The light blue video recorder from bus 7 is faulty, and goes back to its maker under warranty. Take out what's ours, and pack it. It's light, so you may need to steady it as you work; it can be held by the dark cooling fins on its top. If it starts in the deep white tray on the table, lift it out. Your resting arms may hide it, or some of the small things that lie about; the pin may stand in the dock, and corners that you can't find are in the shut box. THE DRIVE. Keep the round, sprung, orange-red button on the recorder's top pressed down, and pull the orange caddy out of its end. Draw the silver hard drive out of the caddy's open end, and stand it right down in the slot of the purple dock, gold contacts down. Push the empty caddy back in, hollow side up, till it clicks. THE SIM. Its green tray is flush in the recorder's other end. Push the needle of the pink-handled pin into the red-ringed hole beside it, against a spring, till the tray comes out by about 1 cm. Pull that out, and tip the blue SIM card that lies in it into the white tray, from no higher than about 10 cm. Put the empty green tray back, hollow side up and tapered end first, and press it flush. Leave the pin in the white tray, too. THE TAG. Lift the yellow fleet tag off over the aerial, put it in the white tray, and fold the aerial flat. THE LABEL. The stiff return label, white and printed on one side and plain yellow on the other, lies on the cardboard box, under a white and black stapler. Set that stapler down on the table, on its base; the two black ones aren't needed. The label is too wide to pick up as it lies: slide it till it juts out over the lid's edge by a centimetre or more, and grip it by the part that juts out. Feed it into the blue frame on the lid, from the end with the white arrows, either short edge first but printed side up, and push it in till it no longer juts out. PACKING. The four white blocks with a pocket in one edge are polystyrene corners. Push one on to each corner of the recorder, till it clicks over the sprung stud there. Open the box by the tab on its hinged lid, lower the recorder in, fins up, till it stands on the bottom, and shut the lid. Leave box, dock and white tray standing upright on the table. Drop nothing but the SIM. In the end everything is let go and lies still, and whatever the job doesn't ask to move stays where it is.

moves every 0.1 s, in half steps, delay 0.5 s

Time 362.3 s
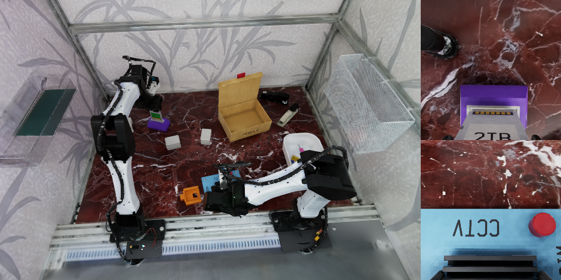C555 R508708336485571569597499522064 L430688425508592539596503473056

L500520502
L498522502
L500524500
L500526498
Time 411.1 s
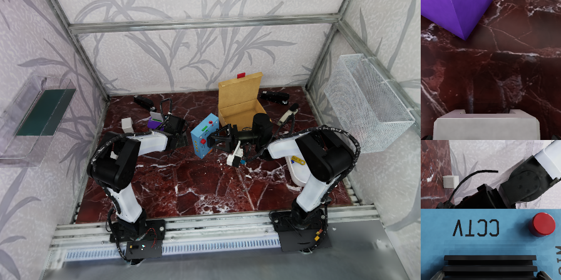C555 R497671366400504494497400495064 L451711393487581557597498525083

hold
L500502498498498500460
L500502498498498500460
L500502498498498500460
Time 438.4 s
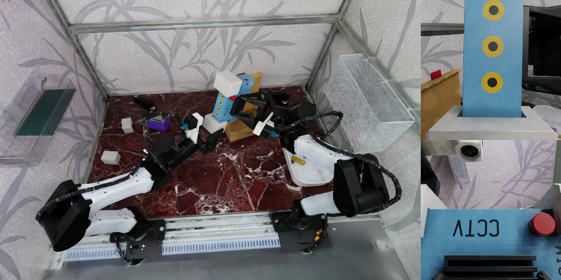C555 R518627369403477510524405518064 L500642363574487566566500425066

R481518473492482492490 L504514506
R481518473492482492490 L504514506
R489510481496488496490 L502528506494500506490
R496502492498496498490 L500540506490498510490
R500498496500498498490 L500540506490498510490
R502494498500500500490 L500540506490498510490
R502496496 L500540506492500510524
R502496496 L500540504492500510524
R500496496 L502540504490500510521
R504488502 L502554502487500511500
R506482506506504504490 L502558502487500513500
R506482506506506504490 L502556502487500513500
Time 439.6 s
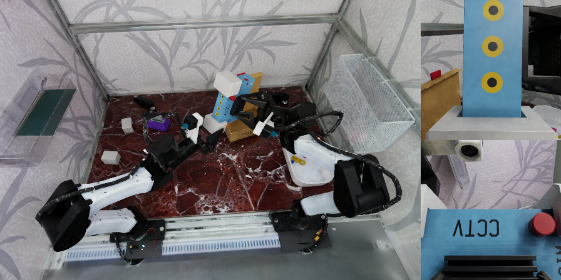C555 R518627369403477510524405518064 L500642363574487566566500425067

R506482506506506504490 L502560502485500513500
R506482506506506504490 L502558502485502513500
R506482506506506504490 L481556475485506513500
R504482504506504504490 L459552446485508513500
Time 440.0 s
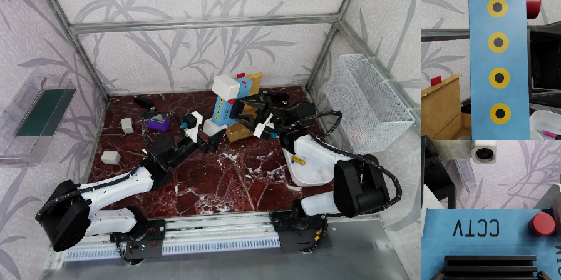C555 R517629368402480507521405521064 L500640363574485565566500425088

R502482504506504504490 L418548424476508507500
R502484502506504504490 L392536419468508500500
R502486502508504502490 L373504470448488492500
R502492500510504500490 L373486518428474489500
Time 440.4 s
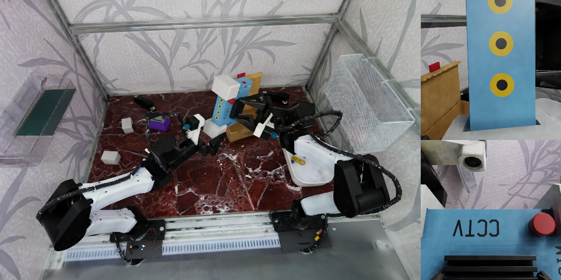C555 R517629368402480508521405521064 L500646363575493566566499425088

R478516499514498497490 L393474555413464484500
R454540498516492495490 L409464566405460477500
R420574498516484491490 L425472564405458469500
R396602499513478487490 L427482569408454466500
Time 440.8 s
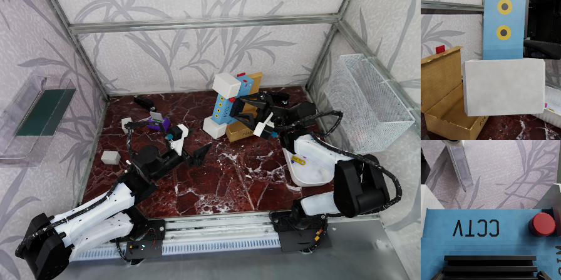C555 R517627368403478509523405519064 L482646353574495568567492426088

R388614497513476485490 L422494574412446464500
R388612491517476485490 L418494576418440462500
R391608481521476485490 L414502580424434462500
R391608475523474485490 L406510584428430463500
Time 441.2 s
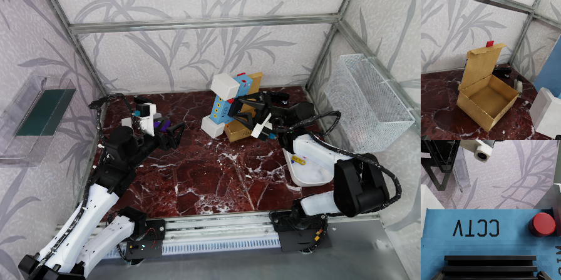C555 R512629367402478504522403512064 L464634365556517581579461454088

R393614469523472485490 L400522583434426465500
R393622467519472485490 L398534587438424467500
R398626461517472483490 L396556583441422469500
R402626455515470483490 L394568579443422473500
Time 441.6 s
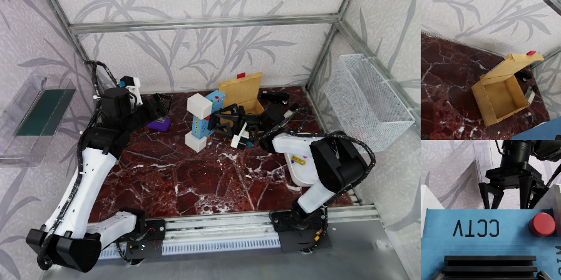C555 R494646366401486490513401511064 L453631382537543582577436499088

R414616452515470485490 L393582569447422477500
R422610450515470487490 L393590563451424480500
R438600451511472488490 L396606549455428484500
R448590451508472490490 L396612539457430488500
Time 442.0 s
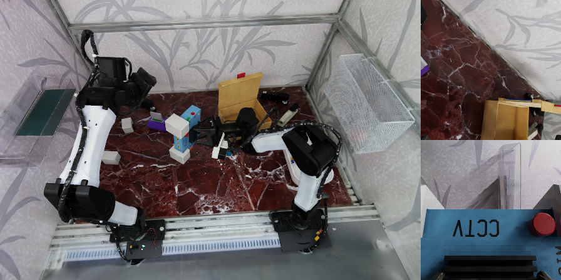C555 R476662363403494478506400503064 L437634400516563576557432546088

R462574456506474492490 L400620529460434490500
R472562459504474492490 L405624523462436494500
R488544463502478494490 L409632512462442496500
R500534468500480496490 L414634506464446498500
